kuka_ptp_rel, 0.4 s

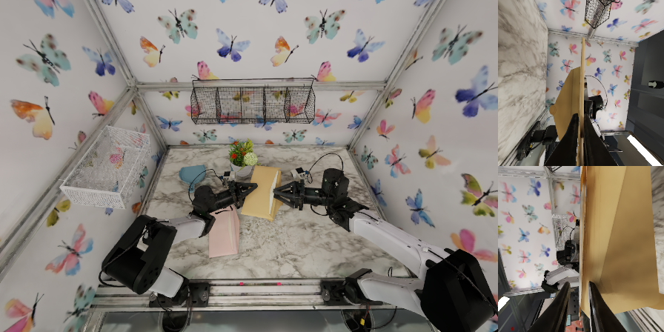R joints 23 75 43 15 -54 77, 270 -44 247, 21 96 -16, -5 -16 -99, 24. L joints -24 91 32 67 44 -102, 307 41 231, 37 -93 9, 6 12 99, 5. Camera -52 60 796, 63 0 -77, -1 -100 0

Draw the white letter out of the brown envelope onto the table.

R: PTP_REL {A1 0.76, A2 0.47, A3 0.70, A4 -0.02, A5 0.61, A6 0.26}
R: GRIP(11.2)
L: PTP_REL {A1 0.11, A2 0.26, A3 0.09, A4 0.22, A5 0.13, A6 -0.04}
L: GRIP(0.0)
